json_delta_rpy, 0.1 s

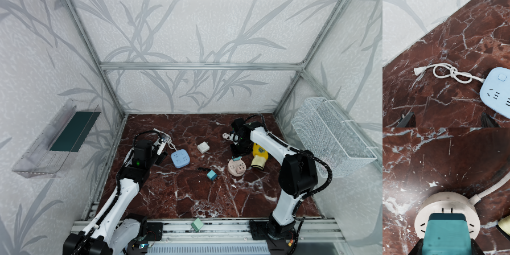R 340 -186 94, 2 0 -100, 24 -97 0, 40. L 339 228 192, 83 -19 -52, -43 -82 -38, 60. Camera -80 77 864, 63 -1 -78, -1 -100 1

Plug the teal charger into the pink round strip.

{"right": {"position": {"x": -0.2, "y": -0.2, "z": -2.6}, "rotation": {"roll": -0.3, "pitch": 0.6, "yaw": 0.0}, "grip": 0.29}, "left": {"grip": 0.66}}
